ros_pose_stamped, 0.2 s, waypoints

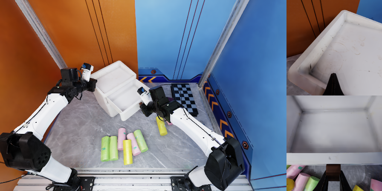R 359 -57 208, 52 53 -67, 70 -71 -1, 20. L 495 233 282, 83 -28 -48, -33 -94 -2, 0. Camera -58 -63 795, 65 0 -76, 0 -100 -1
right_pose: {position: {x: 0.3588, y: -0.0568, z: 0.2083}, orientation: {x: -0.847, y: -0.347, z: -0.371, w: 0.158}}
right_gripper: {position: 0.0196}
left_pose: {position: {x: 0.4953, y: 0.2334, z: 0.2823}, orientation: {x: 0.848, y: -0.151, z: 0.502, w: 0.078}}
left_gripper: {position: 0.0000}

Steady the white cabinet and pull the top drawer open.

right_pose: {position: {x: 0.3537, y: -0.0600, z: 0.2078}, orientation: {x: -0.850, y: -0.345, z: -0.367, w: 0.154}}
right_gripper: {position: 0.0482}
left_pose: {position: {x: 0.4907, y: 0.2362, z: 0.2645}, orientation: {x: 0.866, y: -0.146, z: 0.472, w: 0.078}}
left_gripper: {position: 0.0004}
